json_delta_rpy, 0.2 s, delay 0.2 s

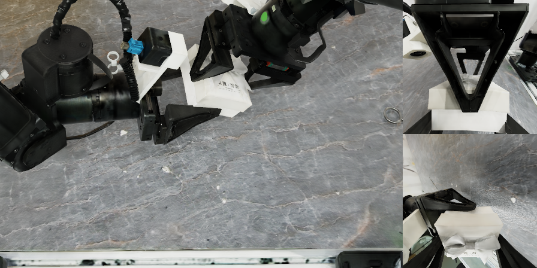R 235 -69 115, -12 59 -80, 13 -79 -60, 72. L 232 -46 90, 19 -96 -21, -98 -20 0, 68. Camera -113 -55 692, 42 2 -91, 0 -100 -2

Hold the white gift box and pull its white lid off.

{"right": {"position": {"x": 1.3, "y": -7.4, "z": 9.5}, "grip": 0.73}, "left": {"grip": 0.68}}
